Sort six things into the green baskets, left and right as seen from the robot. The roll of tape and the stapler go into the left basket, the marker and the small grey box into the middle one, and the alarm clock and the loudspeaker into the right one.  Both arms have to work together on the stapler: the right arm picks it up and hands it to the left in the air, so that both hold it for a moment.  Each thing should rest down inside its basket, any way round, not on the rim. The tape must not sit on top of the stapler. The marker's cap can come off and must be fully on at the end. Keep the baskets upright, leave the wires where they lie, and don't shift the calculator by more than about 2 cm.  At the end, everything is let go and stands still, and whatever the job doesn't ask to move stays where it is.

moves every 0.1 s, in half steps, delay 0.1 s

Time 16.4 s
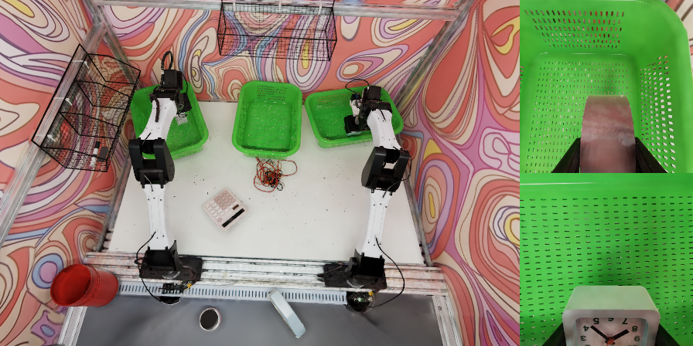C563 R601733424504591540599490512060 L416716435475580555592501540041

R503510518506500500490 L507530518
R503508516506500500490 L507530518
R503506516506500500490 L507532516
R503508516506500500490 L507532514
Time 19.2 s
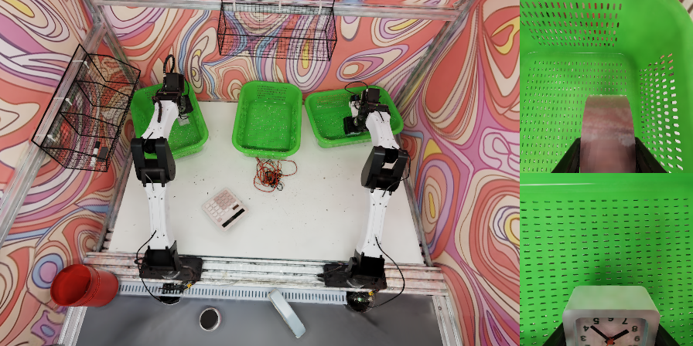C563 R601736426504590543599490511060 L417720437476580556592500539042

R500496500500500500519 L500502498498500500518
R500496500 L500508496
R500496500 L500510496
R500496500 L500510496
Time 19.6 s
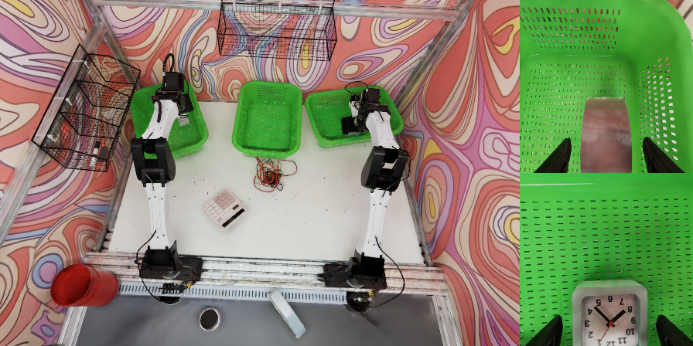C563 R601736426504590543599490511079 L417719437476579556592500539060

R500464496502500500500 L502490494
R502434490 L504470492
R499390484508498500500 L504440490502500500500
R497350480516498499500 L503418488506502500500
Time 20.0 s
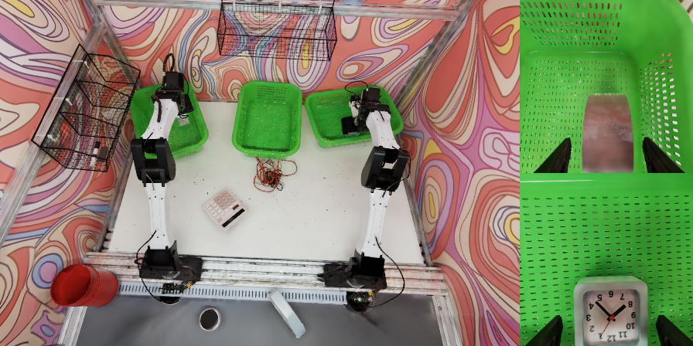C563 R601734425504591541599490511079 L417718436476580555592500539060

R493348472516498499500 L503406482508502500500
R488372461512498501500 L505390476512502499500
R477430441500496506500 L505366474518504499500
R470480425488494509500 L505348472522504501500
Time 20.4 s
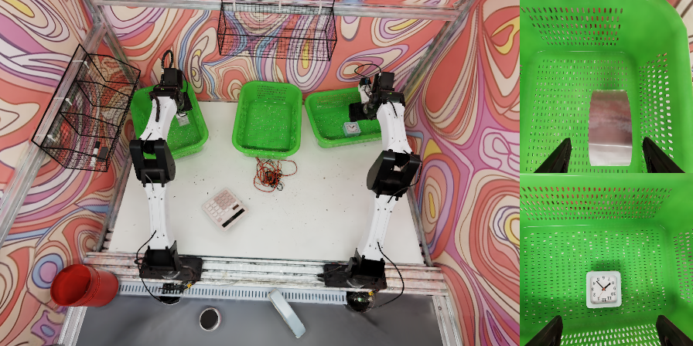C563 R600707422504585553599488511079 L417713434476581554592501539060

R464498418486492511500 L506366466518508501500
R462488422490492510500 L508396458512510501500
R460474422496492508500 L508432450504512502500
R457464426502490508500 L509450446500512504500
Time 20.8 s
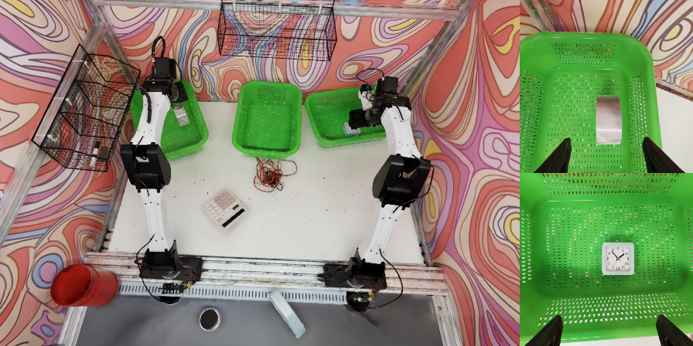C563 R597705409499588547599494513079 L417696431477576561593498537060

R453468426504490506500 L510450447502514504500
R449480430504488504500 L508444448506514504500
R449494432504488502500 L508436450508516504500
R451502432504488502500 L508430454510516504500
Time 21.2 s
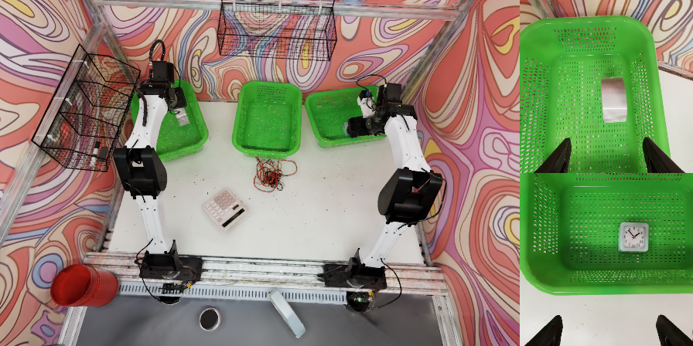C563 R590699395495588547598497517079 L418695422479579558595501532060

R451508432504490500500 L508428458512516503500
R453508432506490498500 L506432456512514503500
R453508436506490498500 L504438454510514504500
R455510436506490498500 L502438454510514504500
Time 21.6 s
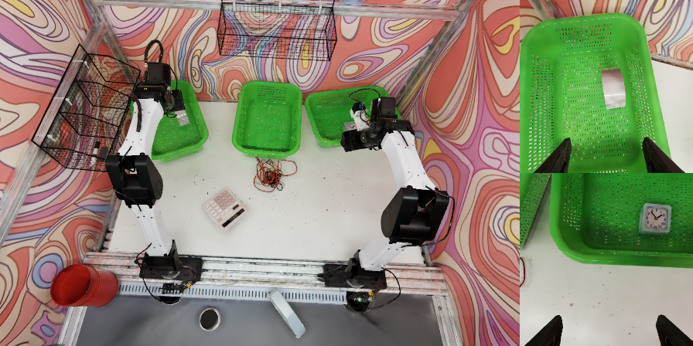C563 R583699382491588547597497523079 L419689415482578560596502526060

R457512436506492496500 L500436454510514506500
R457516434504492496500 L498438452508512506500
R457516432504494496500 L496438450508512504500
R459516434504496496500 L495442446506512504500
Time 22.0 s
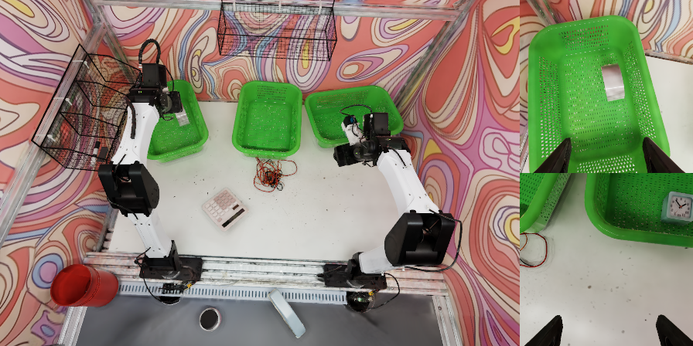C563 R575700370488587548595497530079 L420683410484577562598504521060

R461518434502496496500 L495448444504512504500
R461518434502496496500 L495450442502512504500
R461520434 L497452442502512504500
R463520432500498496500 L497454442502512504500
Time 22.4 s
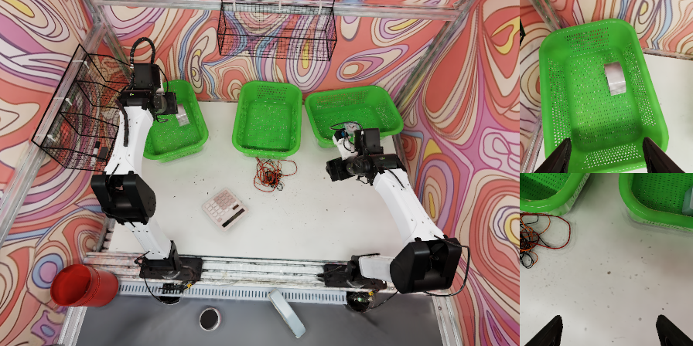C563 R567700358486586549594496535079 L419677404485576563598506517060

R463522430500498496500 L497454440502512506500
R465524428498500496500 L497454440502512506500
R465526426496500496500 L495456440502512506500
R466528423494500496500 L495456440500512504500
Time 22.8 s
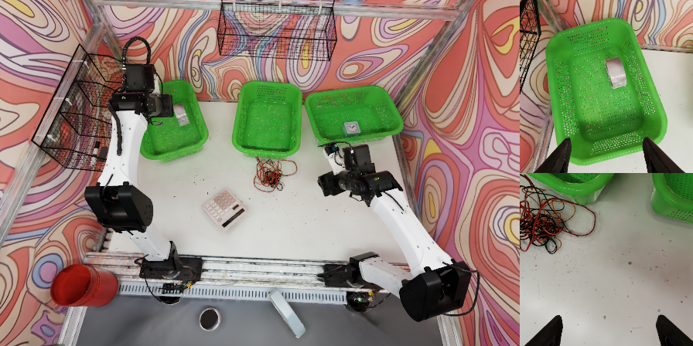C563 R558700346482585550591495541079 L419672397486575564599508512060

R468530421492502494500 L493458440500512504500
R472532421490502494500 L495458440500512504500
R474532421490504492500 L495454442502512506500
R478534421492504492500 L495448440504514506500
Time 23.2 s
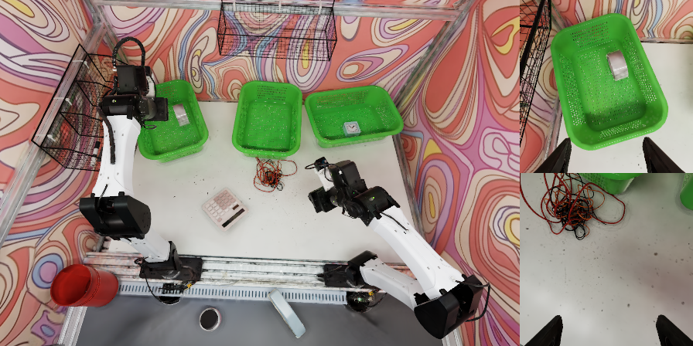C563 R550701334478585548588497547079 L417668390487576563599510508060

R478534423492504492500 L493448442504514506500
R482534423492506490500 L489446442504512506500
R484532425494508490500 L489444444504512506500
R487532427494508490500 L489444444506514506500
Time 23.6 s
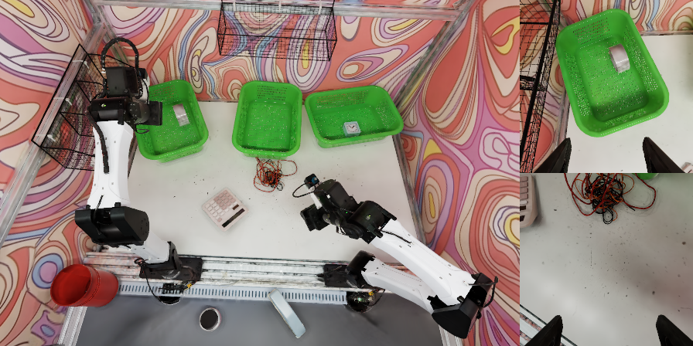C563 R542703320474586545585498553079 L415664384488577562599513503060

R491530426496510490500 L487444443506514506500
R493528428498510490500 L483446443506514508500
R495526430500510490500 L483448445506514508500
R499524432504512490500 L482452449504514508500
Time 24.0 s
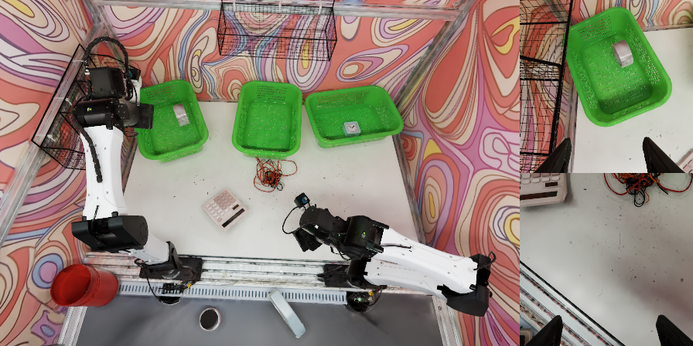C563 R535704306471587540581500558079 L412659378488577563599516499060

R501524434506512490500 L480456449502516506500
R501520436506512492500 L478458451504516506500
R503516440508512494500 L476464451502516506500
R501512440510512496500 L478468451502516506500
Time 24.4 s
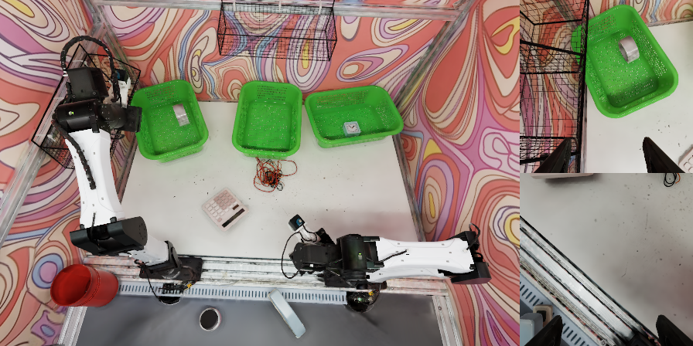C563 R533707291470588536578501562079 L406654372488577562598519496060

R497504440510512500500 L478464453504516506500
R495500440510512502500 L476468457504516506500
R497498440510510504500 L476472459502516504500
R499500440512508503500 L476476461502518504500
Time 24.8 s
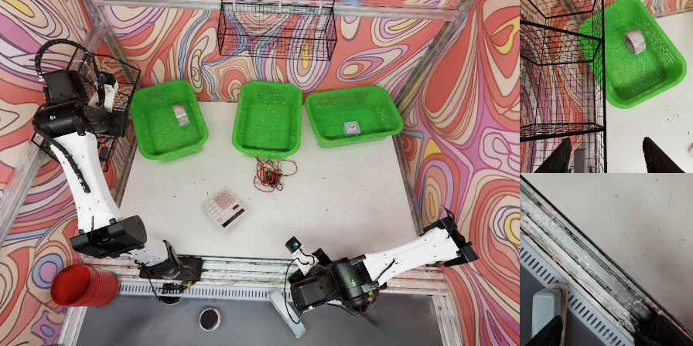C563 R531709276472589535576499565079 L399652366488578561597521492060

R501500440512508505500 L474486467500518504500
R501500438512508505500 L473500475496518502500
R503502440512506505500 L473508481494520500500
R503500440512504507500 L473514485492520500500
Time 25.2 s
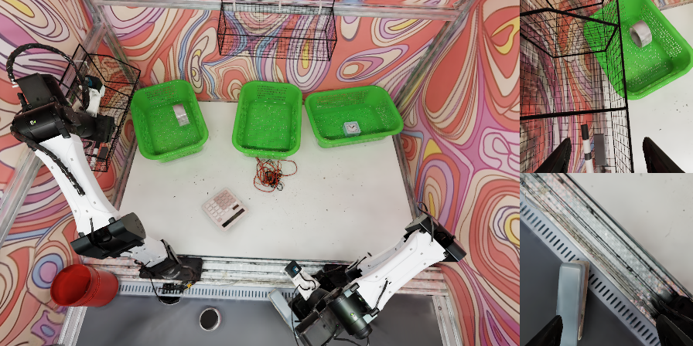C563 R531710262470589533574500568079 L392650362488579561596524488060

R503502440514504507500 L477518487490518500500
R505502438514502507500 L483524489488518501500
R503502444514502507500 L488526491486516501500
R503500468514504507500 L494518492490512500500
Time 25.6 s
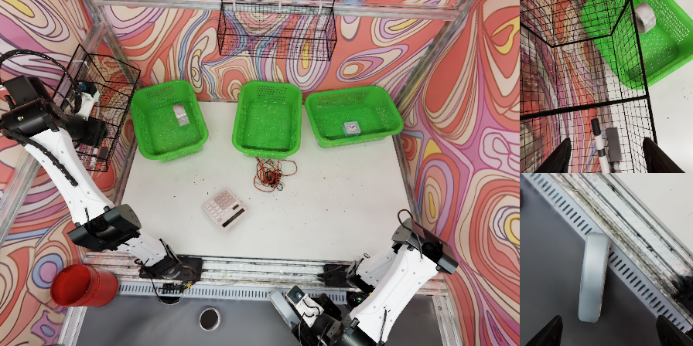C563 R532711247468589531571501570079 L386655361491583555596523481060

R501500478514504507500 L498516492490510502500
R503500484516502505500 L502514490492508504500
R503500482516500505500 L499512488492506504500
R501500486516500505500 L500514490492504504500
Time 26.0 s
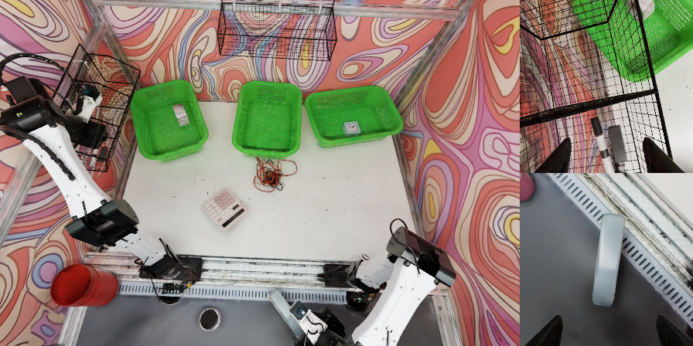C563 R533711239466589531571503570079 L384658360492586550595522476060

R500500494516500505500 L502518492490504502500
R500500500516500503500 L502518492490504500500
R500500502518500503500 L502520492492502500500
R500500502518498503500 L504518492492502500500
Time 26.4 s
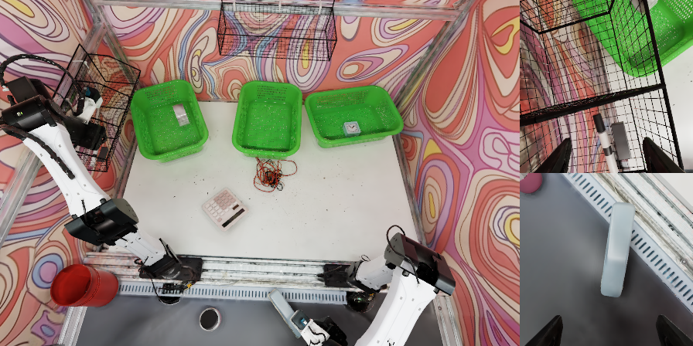C563 R533711235466589530571504571079 L383660360491588547594523475060

R500502502518498503500 L504514492494504500500
R500502504516498503500 L506510494494504500500
R498502510516500503500 L506510496
R499500514516500503500 L508508496
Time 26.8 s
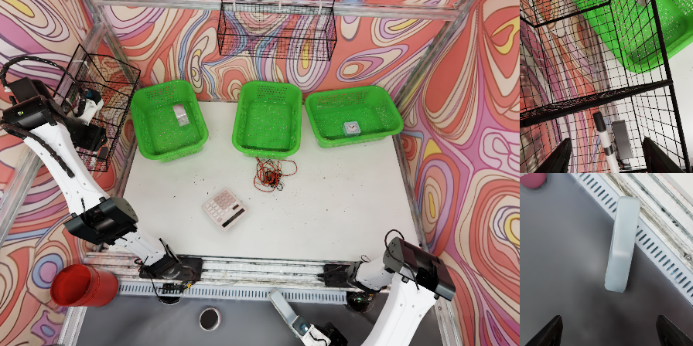C563 R534712232465589530570504571079 L382662359490589544594523474060

R499500516518500503500 L508504496
R499500518518500503500 L510500496
R499502518518498503500 L510500496
R497502520518498503500 L510500496
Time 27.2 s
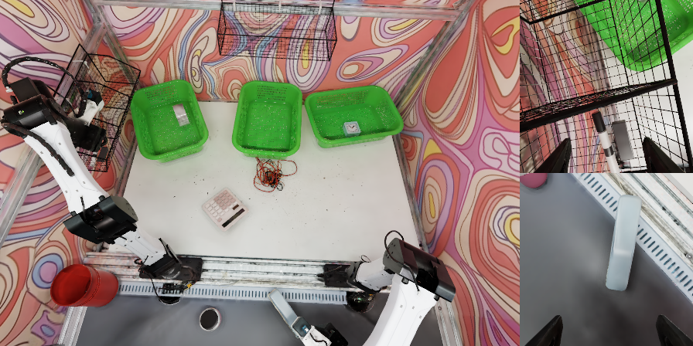C563 R534712232465589530570503571079 L382663359490590543594523474060

R497500516516498503500 L508500496
R497498514510500504500 L506500496
R498498508506500502500 L506498496
R498498504 L506494498
